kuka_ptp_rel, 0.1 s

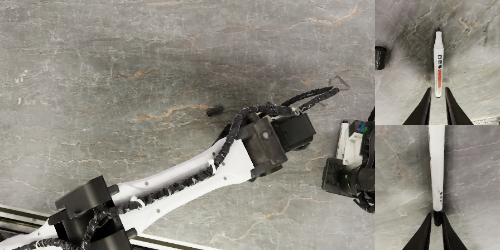R joints 0 98 52 -41 4 1, 282 -316 14, 4 -6 -100, -3 -100 6, 19. L joints -55 143 127 -73 -1 -29, 283 -88 31, -1 0 -100, -43 -90 0, 24. Camera 233 9 748, 13 2 -99, 20 -98 1

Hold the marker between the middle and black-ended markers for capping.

R: PTP_REL {A1 0.02, A2 -0.07, A3 -0.09, A4 0.23, A5 0.13, A6 0.10}
R: GRIP(22.2)
L: PTP_REL {A1 0.06, A2 0.89, A3 0.03, A4 0.05, A5 0.14, A6 0.11}
L: GRIP(23.7)
